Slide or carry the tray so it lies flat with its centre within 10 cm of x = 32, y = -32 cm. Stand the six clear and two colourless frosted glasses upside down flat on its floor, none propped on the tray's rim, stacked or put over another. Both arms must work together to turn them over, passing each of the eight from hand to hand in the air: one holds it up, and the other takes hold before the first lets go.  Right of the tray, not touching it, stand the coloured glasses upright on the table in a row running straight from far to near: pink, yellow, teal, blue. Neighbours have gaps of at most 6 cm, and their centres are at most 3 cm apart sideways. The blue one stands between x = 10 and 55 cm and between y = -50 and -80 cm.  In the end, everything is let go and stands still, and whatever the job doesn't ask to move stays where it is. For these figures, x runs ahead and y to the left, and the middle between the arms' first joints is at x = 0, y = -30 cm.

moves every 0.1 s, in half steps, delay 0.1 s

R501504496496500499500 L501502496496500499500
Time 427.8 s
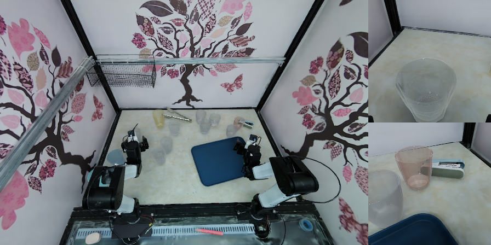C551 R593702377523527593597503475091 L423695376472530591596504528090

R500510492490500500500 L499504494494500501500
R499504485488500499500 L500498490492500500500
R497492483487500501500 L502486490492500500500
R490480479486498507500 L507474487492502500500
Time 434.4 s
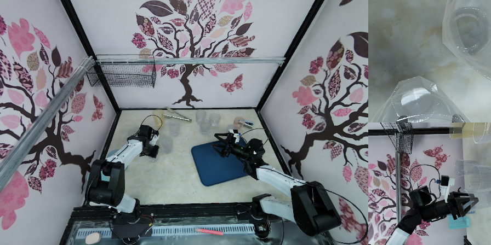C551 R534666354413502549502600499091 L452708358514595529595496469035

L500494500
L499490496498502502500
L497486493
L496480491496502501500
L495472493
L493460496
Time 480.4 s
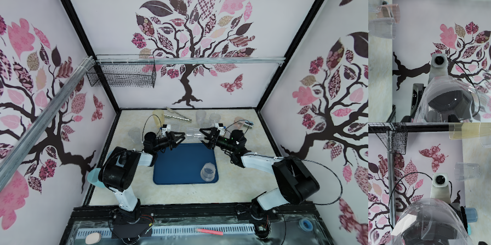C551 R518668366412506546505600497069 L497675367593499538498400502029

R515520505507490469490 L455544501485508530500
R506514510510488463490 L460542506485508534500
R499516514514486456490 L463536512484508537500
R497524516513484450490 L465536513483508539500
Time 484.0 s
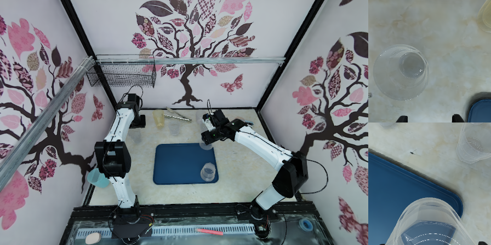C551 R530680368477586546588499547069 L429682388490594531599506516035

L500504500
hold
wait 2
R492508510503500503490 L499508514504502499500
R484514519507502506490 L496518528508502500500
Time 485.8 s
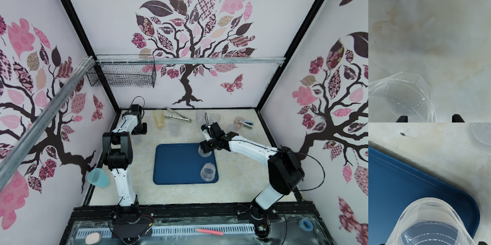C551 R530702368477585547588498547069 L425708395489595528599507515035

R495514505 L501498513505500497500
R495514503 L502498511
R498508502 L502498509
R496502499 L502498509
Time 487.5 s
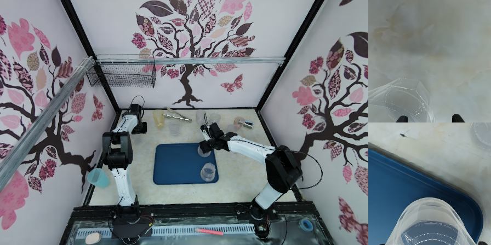C551 R530703369477586546588499547069 L425708396489595530599506515035

hold
R500506500 L500502500500500500464
R500512502 L500502500500500500464
R500514500500500500516 L500502500500500500486
R500516500500500500516 L500504500500500500492
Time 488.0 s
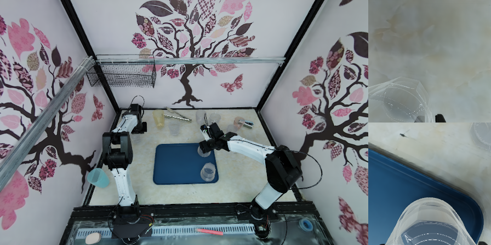C551 R530704369477586546588499547069 L425708396490595530599506515008

R500510498500500500515 L500504500500500500492
R500508498 L500502500500500500492
R508502490495500495500 L501492488496500499492
R514494481490500492500 L503480478490500500492
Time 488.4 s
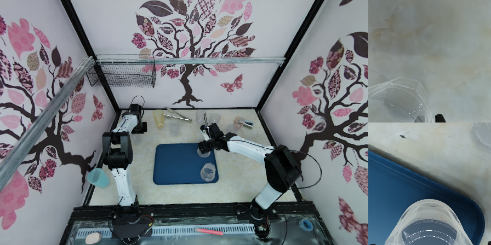C551 R529704369477585547589499546084 L425708396490595530599506515008

R510466482489500496500 L509452475489500496492
R501436486492500500500 L515424477490500492492
R487410501497502514500 L534400485498500481492
R481400504497504522500 L548392486504500472492
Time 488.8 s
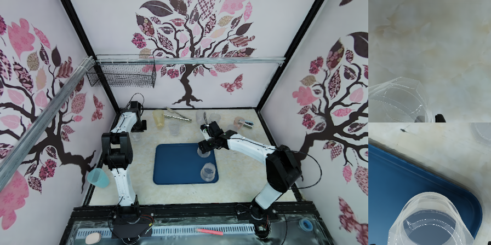C551 R529699368477587543589500546084 L426699396493596528599503515008

R476406507494506536500 L573398477507500459492
R473414511493506543500 L593400469509500447492
R472428515490510555500 L615398459512502435492
R466432517487510563500 L630398456516502426492
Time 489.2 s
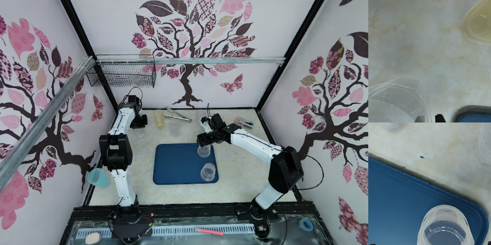C551 R525689371463583541589518542084 L435689395512594531597482516008

R460426522489512571507 L646402450515504419492
R460420524489512578507 L654408449516506416492
R468420514489512581500 L654404458518506414492
R478422499486510583500 L652396461521504410492
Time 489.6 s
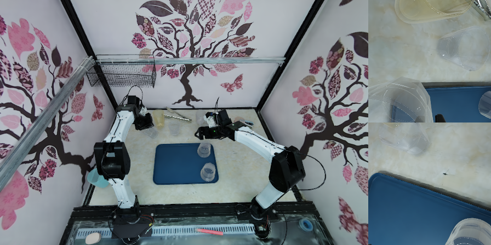C551 R522683375444573540583546533090 L452680388541584535586452515008

R492420482488510583500 L649388463523506411492
R498412473490510584500 L647382462525506411492
R506406460492510584500 L642382459524508415492
R514402456494510585500 L634386455526510418492
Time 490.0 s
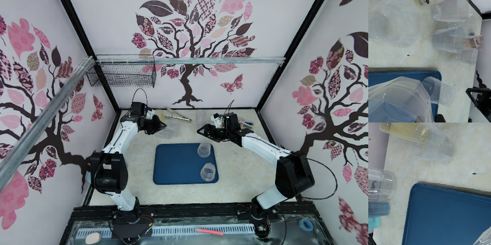C551 R523678372423550540559579516090 L476671379572557540557419512008

R524408448495510581500 L620392454525510423492
R531414443494510576500 L608396454523510429492
R533424440495508569500 L591404456522508437492
R533430442497508563500 L581408458520508445492
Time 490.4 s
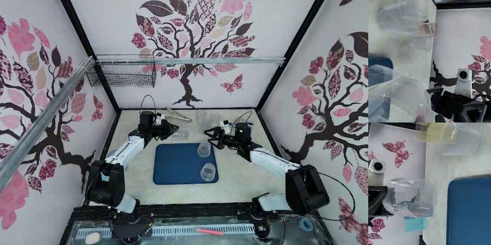C551 R528672363414525544529596503090 L493666372587531539530405510008

R528442447499506551500 L566418461520508453492
R524450454501506543500 L555426465519508461492
R520458465503504531500 L539440472517506471492
R516468475506502522500 L529452478515504479492
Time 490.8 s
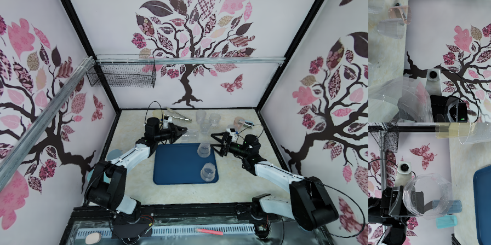C551 R532670356412510547510599496090 L502662367592516536514401508008

R509470486507502514500 L517462485513502486492
R506474491509500508500 L510470490512500490492
R504478493509500504500 L504474493510500492492
R503482495510500502500 L504478493510500494492
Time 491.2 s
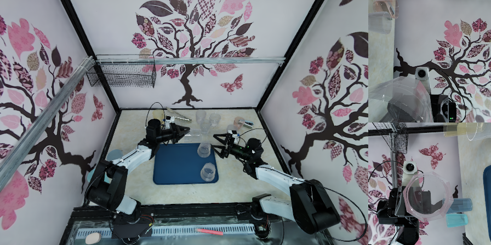C551 R533668354412505548503600495090 L504660366593510535509401506008

R503484495510500502500 L504482491509500496492
R505486495510500502500 L504482493509500496492
R505488495508500502500 L504484493507500495492
R503492497 L501482494507500497492
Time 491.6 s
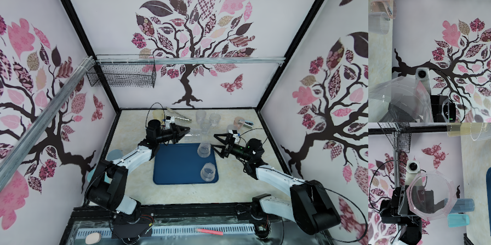C551 R534666354412503548502600497090 L505659366593509536508400505008

R500496498 L501486496
L499488496
L499490496
L498494498
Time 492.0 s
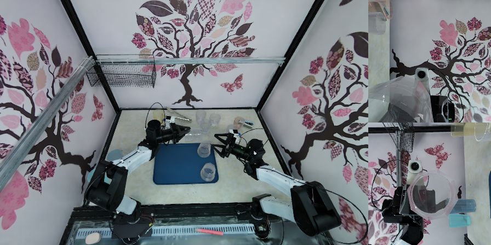C551 R534665353412502548501600499090 L505657365593507536506400502008

hold
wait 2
R494500511500506500500
R490496520502510500500
R471496531502510500500
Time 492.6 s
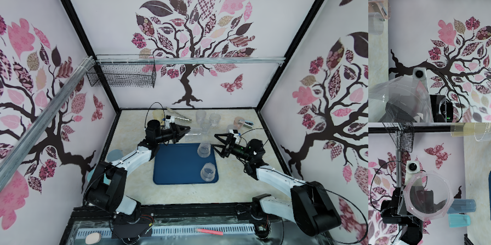C551 R534665354413502548501600499090 L505657365593507536506400502008

R453494539502510500500
R437490546502508500500
R430480550506508501500
R436478550506508501500
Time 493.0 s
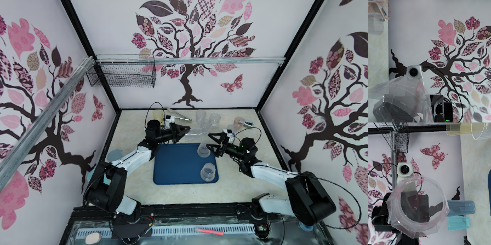C551 R524667357412504548503600497090 L505657365593507536506400501008

R443482547506508501500
R459484538506506501500
R469486532506506501500
R480488524504506501500
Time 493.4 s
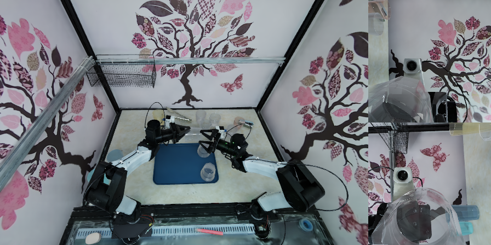C551 R516667361412504548503600497090 L505657365593507536506400501008

R488486518506506501500
R493486515506504501500
R493488515504504501500
R493488513
